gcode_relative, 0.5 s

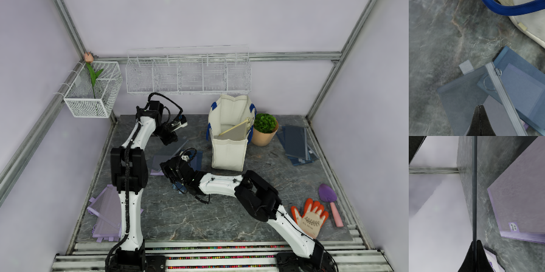R 389 247 83, 63 67 -40, -26 -30 -92, 3. L 512 195 108, 23 -42 -88, -86 -51 2, 0. Camera -109 70 900, 63 -2 -78, -2 -100 0

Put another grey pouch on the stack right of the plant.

T1 G91 G1 X-3.5 Y-55.6 Z25.6 A-27.6 B2.5 C3.6 S0.0
T2 G91 G1 X0.9 Y0.0 Z1.1 A0.0 B-0.3 C0.0 S0.0
